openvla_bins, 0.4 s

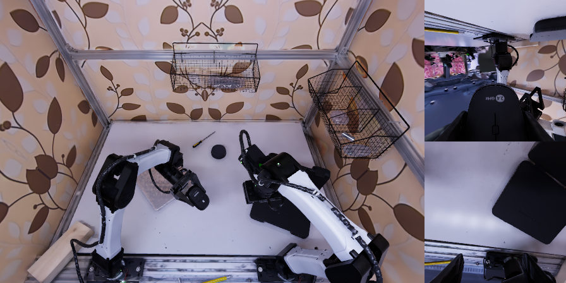R 157 185 724, 3 48 88, 99 -14 5, 63. L -56 205 788, 76 62 -19, 63 -63 45, 58. Camera 893, -1 -63 -77

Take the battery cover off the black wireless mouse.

88 151 122 145 90 90 171 128 128 129 128 127 128 45
